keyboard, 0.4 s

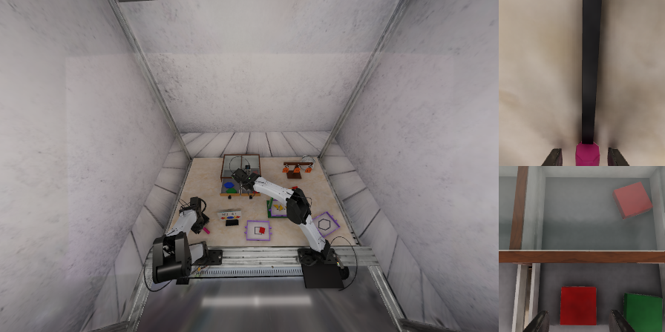R -13 783 518, 0 81 59, 100 0 0, 47. L -289 883 270, -6 100 3, 58 1 82, 34. Camera 902, 0 76 65, 100 0 0

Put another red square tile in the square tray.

R> f13 L> x1
